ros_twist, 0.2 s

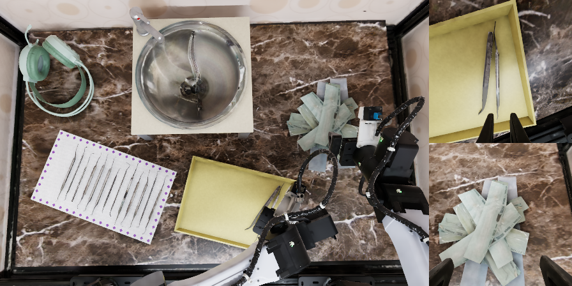R 401 -332 115, 63 0 -78, 1 -100 1, 94. L 186 -137 86, 8 -8 -99, -48 -87 3, 16. Camera 282 2 885, 13 1 -99, -1 -100 -2

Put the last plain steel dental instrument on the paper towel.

right_twist: {linear: {x: 0.000, y: 0.000, z: 0.000}, angular: {x: 0.00, y: 0.00, z: 0.00}}
right_gripper: {position: 0.094}
left_twist: {linear: {x: -0.001, y: -0.001, z: 0.002}, angular: {x: 0.00, y: -0.03, z: 0.00}}
left_gripper: {position: 0.015}
